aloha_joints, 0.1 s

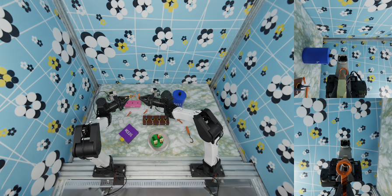R joints 36 116 74 43 -37 91, 399 110 240, 29 96 1, -1 1 -100, 6. L joints 6 92 41 52 58 -92, 406 200 238, 61 -79 0, 0 0 100, 8. Camera -116 65 884, 62 0 -78, 0 -100 -1
[0.100, 1.597, 0.724, 0.905, 1.013, -1.598, 0.09, 0.635, 2.024, 1.292, 0.744, -0.646, 1.583, 0.06]

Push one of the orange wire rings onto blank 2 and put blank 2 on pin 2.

[0.092, 1.587, 0.721, 0.893, 1.005, -1.597, 0.00, 0.635, 2.024, 1.292, 0.744, -0.646, 1.583, 0.00]
